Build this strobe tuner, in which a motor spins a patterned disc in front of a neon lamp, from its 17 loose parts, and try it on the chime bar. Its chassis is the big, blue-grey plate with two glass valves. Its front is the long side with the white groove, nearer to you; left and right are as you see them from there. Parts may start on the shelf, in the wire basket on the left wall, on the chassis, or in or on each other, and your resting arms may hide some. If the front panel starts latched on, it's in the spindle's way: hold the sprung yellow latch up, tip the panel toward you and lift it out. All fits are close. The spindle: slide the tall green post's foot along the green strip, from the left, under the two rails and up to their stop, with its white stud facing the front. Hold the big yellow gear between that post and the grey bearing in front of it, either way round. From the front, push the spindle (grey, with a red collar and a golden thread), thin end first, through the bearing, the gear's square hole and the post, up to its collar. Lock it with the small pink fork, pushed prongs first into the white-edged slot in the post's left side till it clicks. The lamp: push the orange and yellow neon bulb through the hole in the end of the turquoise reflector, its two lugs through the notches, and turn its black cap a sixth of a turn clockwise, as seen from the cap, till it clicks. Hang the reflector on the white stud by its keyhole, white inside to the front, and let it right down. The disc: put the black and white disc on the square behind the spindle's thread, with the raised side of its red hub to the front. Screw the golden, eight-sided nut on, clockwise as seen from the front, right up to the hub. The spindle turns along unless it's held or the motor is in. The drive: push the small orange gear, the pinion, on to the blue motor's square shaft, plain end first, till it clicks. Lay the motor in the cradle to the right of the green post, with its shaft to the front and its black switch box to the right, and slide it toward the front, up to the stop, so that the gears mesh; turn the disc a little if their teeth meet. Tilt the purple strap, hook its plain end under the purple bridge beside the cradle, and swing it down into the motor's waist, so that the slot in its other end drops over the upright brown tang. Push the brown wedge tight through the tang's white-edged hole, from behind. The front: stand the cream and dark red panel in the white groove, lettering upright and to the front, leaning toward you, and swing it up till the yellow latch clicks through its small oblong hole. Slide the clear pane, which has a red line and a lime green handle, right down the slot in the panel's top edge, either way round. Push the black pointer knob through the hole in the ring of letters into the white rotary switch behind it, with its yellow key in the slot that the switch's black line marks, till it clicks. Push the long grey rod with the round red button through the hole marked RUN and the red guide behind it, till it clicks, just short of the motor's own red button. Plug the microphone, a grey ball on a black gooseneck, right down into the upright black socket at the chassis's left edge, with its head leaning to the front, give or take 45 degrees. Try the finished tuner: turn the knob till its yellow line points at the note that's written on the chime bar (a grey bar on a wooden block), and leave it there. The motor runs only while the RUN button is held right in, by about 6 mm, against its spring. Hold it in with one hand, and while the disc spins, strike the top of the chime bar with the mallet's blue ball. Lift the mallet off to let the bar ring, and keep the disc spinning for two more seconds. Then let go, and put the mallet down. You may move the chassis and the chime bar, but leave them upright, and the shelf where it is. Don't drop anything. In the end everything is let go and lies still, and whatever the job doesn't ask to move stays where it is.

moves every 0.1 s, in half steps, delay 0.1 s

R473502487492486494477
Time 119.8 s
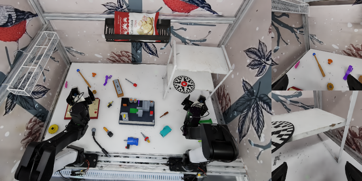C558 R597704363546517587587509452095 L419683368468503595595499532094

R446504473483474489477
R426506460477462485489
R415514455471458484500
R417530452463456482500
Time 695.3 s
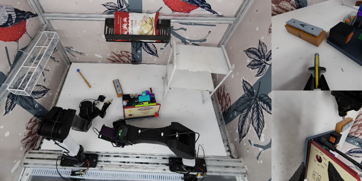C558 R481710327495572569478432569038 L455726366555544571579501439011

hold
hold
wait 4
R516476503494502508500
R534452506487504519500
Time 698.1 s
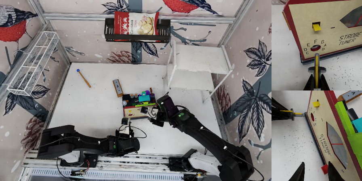C558 R522701333448579534528478594038 L492716325515547587599493486011

R508502500486488541500 L494516508499454514490
R510506497486486543500 L480512533501464514490
R516510499485486547500 L463508556501472516490
R530522502481490553500 L463506554503480518490
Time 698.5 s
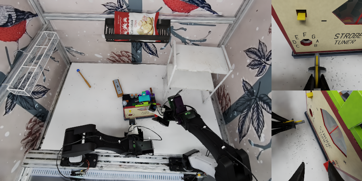C558 R529704334439574529532490594038 L498719327501551586600492504011

R534534502477490555500 L468504532503488516490
R528540498479486555500 L472502508503498516490
R524534499483486553500 L476500501503500516490
R512522495491486547500 L476500501503500516490
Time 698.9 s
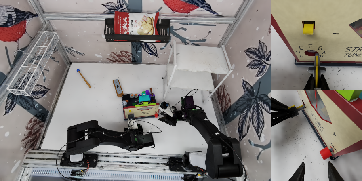C558 R540715337425563520537514592038 L496719332494551586599493511011

R504516492494488540500 L476502501503500516490
R498514492498488536500 L478500501503500514490
R498516494496492532500 L480500501503498512490
R498514494496494528500 L482500501503498510490
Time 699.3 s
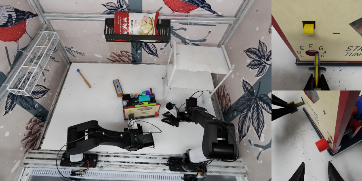C558 R543720337418555516532521592038 L495719332493551586599497510011

R496506496497496526500 L486500501502498506490
R496502496497496524500 L492500502
R496502498497496522500
R496502498497498522500
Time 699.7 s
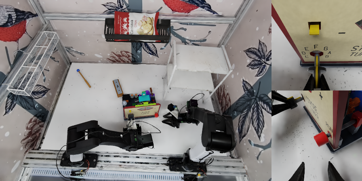C558 R544724336415551514530524592038 L494719332491550586599500511011

R498500500495498522500
R496498502495500522500
R494492502495500520500
R492488498497500518500
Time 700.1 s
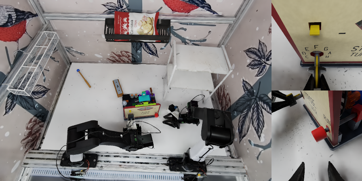C558 R545726336414549514529526592038 L494719332491550586599500511011

R490484499497500518500
R490486499497500516500
R490486499495500516500
R490486499495500516500
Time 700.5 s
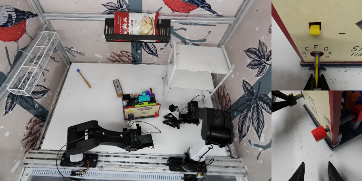C558 R545726336414548514529525592038 L494719332491550586599500511011

R492488498497500514500
R494490498497500512500
R496492498498500508500
R498496500
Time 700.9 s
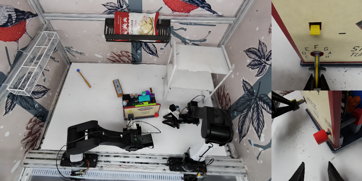C558 R544724336411543513527529592038 L494719332491550586599500511011

hold
hold
hold
hold
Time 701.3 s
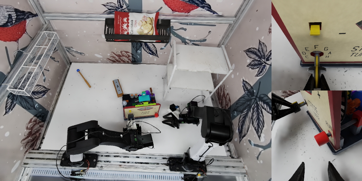C558 R544724336410542513527529592038 L494719332491550586599500511011

L500500504
L499502510502500500490
L499502514
L497502518
L497498516
L499498510
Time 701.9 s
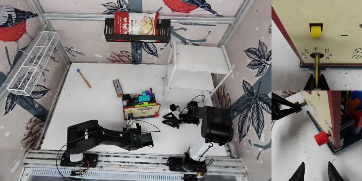C558 R544724336410542513527529592038 L493720334491549587599499512011

L500498506
L500498504
L498498504
L498498504
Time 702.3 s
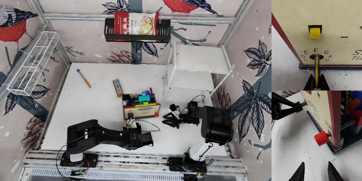C558 R544724336410542513527529592038 L494720334491549587599499511011

L498498504
L498496502
hold
hold
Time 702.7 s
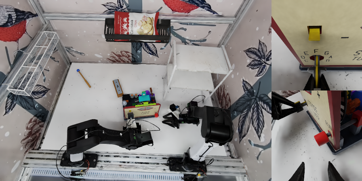C558 R544724336410542513527529592038 L493720335491549587599500511011

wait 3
L500496502
L500496502
L500496502
L500496502
L500496502
L500496502
hold
hold
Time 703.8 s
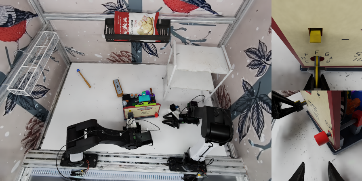C558 R544724336410542513527529592038 L493719335491549587599500511011

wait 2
L502500502
L502500504
L503500510
L503500514
L503500516
